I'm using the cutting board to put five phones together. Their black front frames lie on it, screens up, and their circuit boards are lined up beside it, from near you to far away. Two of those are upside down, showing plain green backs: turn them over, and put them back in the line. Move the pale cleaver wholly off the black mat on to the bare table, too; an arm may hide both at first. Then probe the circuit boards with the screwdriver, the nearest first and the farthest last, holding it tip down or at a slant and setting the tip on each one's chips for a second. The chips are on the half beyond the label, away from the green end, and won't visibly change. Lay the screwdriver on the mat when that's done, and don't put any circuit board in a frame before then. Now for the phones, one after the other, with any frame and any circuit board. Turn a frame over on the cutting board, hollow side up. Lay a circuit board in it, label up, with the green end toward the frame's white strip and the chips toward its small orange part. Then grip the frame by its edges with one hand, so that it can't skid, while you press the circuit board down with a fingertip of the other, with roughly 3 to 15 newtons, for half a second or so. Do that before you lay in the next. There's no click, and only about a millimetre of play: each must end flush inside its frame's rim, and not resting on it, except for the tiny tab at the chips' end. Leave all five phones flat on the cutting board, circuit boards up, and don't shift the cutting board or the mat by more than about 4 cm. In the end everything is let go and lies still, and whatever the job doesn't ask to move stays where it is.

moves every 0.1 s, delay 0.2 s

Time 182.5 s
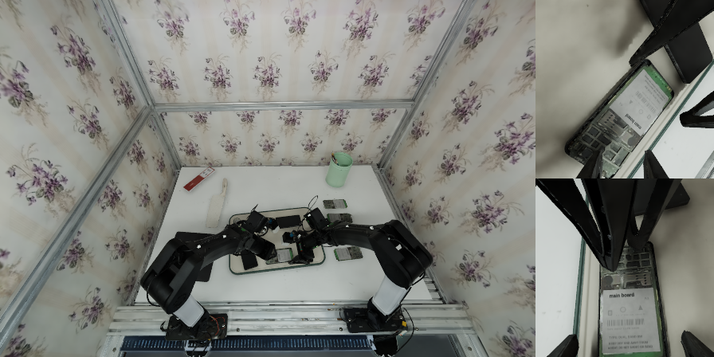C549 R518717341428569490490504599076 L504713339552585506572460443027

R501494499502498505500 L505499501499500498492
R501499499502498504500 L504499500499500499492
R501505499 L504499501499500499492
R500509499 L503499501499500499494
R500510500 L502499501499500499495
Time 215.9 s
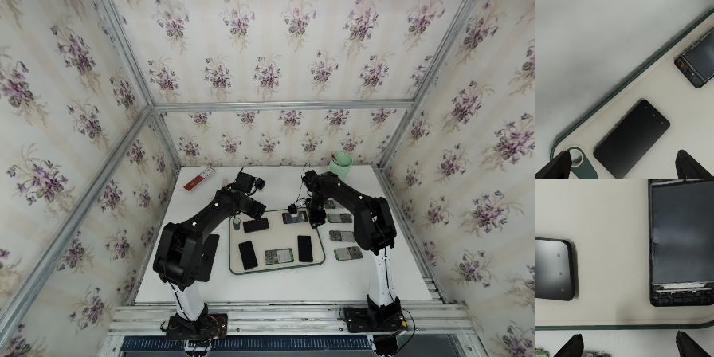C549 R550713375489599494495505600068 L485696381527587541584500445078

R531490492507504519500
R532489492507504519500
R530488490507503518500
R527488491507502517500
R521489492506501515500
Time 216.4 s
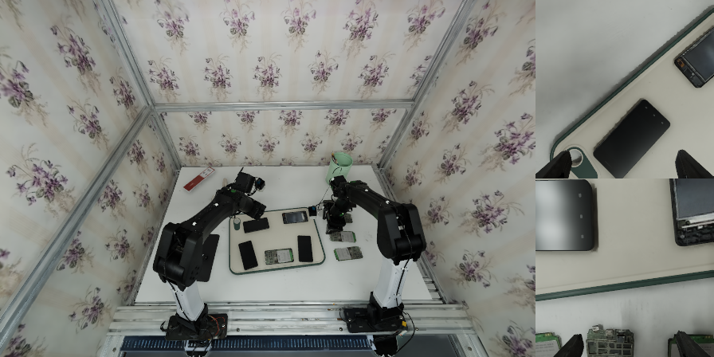C549 R565713368470595497503504600068 L485696381527587541584500445078

R517490493506500513500
R513491494505500511500
R511491494505500509500
R507490496505500507500
R505492496505500506500
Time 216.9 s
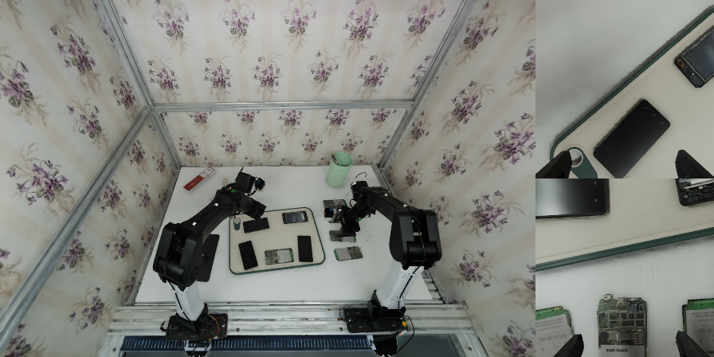C549 R573713365457590499505504600068 L485696381527587541584500445078

R504494496504500505500
R506496496504501505500
R507497497504501504500
R507498497504502504500
R505496498504501504500
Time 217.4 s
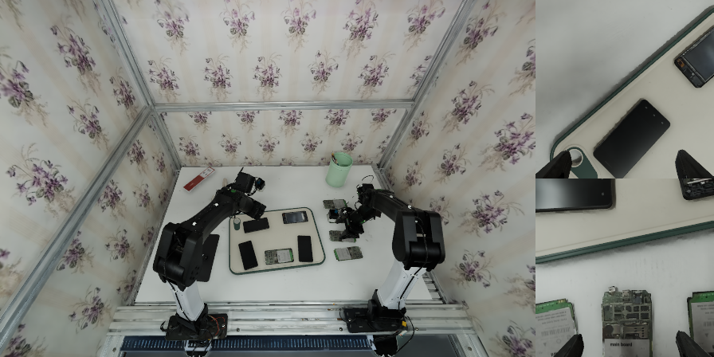C549 R575714364453588500505503600068 L485696381527587541584500445078

R502495499503501503500
R501493500503501503500
R500493499503501502500
R500494499503501502500
R501494499503501502500
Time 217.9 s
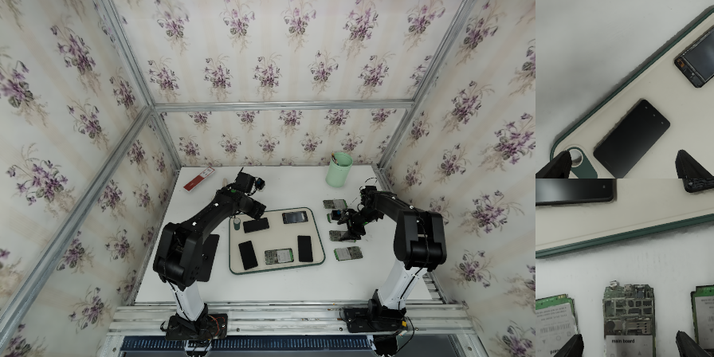C549 R576714363452588501506502600068 L485696381527587541584500445078

R501494500503501501500
R501495501
R500497501
hold
hold
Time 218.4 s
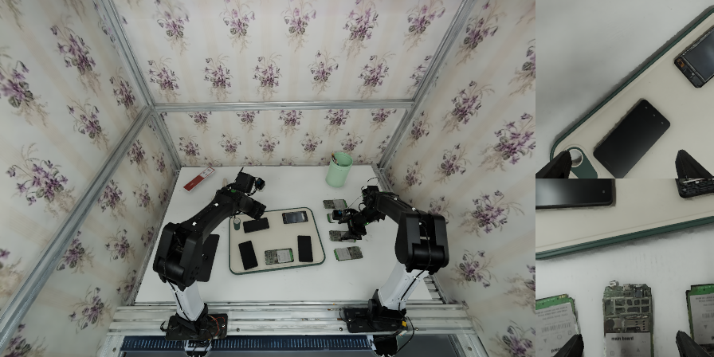C549 R576713363451587504506499600068 L485696381527587541584500445078

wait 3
R500509500
R501517500
R501517500
R501518501
R501519502
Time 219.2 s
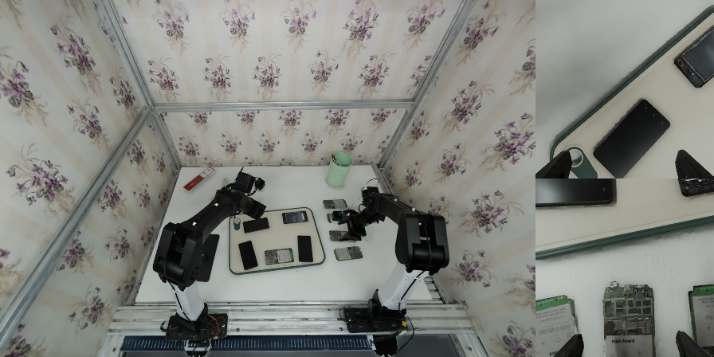C549 R576715363451587504506499600068 L485696381527587541584500445078

R501521501
R501521500
R501519501
R501518500498501500500
R501514500
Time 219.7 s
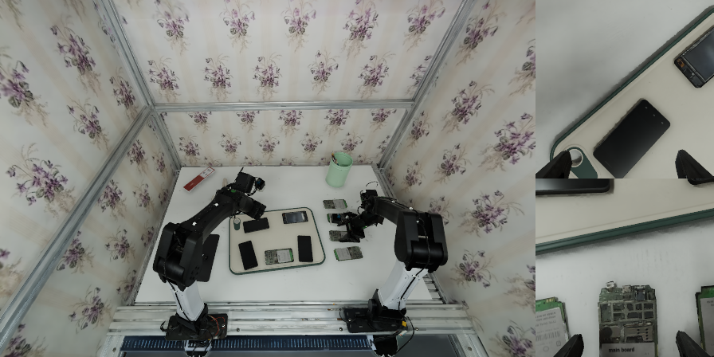C549 R576719363451587505506498600068 L485696381527587541584500445078

R501514499
R501514500497501501500
R500514499497501501500
R500512498496501501500
R499510498497500500500
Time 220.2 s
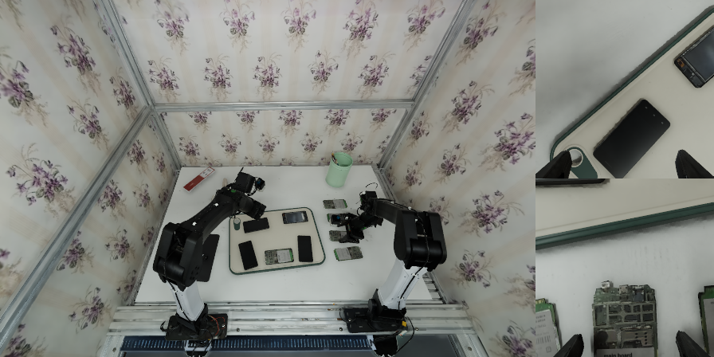C549 R577721364451587506507497600068 L485696381527587541584500445078

R499508498497500500500
R500508498497500500500
R500508498497500500500
R500507498497500500495
R500504499498500500495
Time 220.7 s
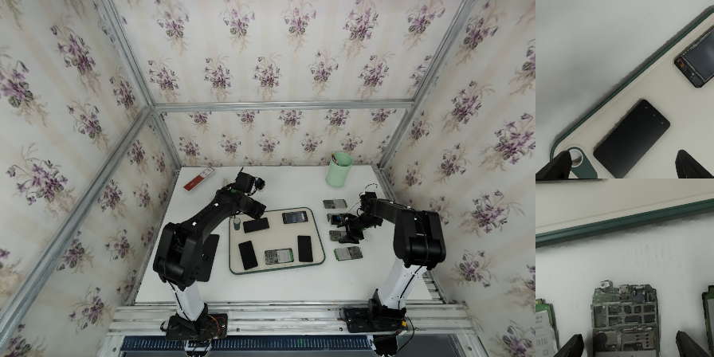C549 R577722364451587505507498600068 L485696381527587541584500445078

R500501500499500500492
R500500501500500500492
R500500501500500500492
R500500501500500500492
R501500501500500499492
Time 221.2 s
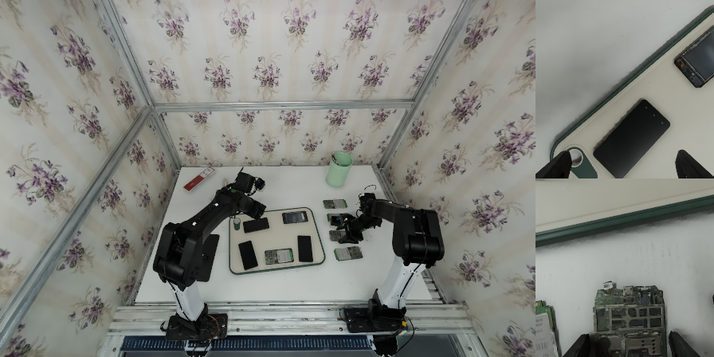C549 R576724363450587503507500600055 L485696381527587541584500445078

R501500501500500499492
R501500501500500499492
R501500501500500499492
R501500501500500499495
R501500501500500499506
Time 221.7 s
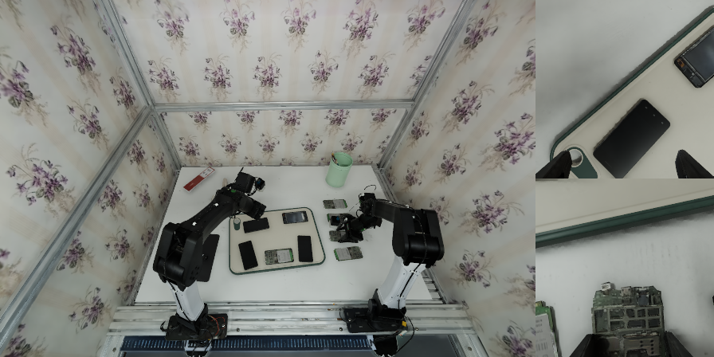C549 R576724363450586503507500600050 L485696381527587541584500445078

hold
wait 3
R501493499
R500485499
R500466499
R499448499
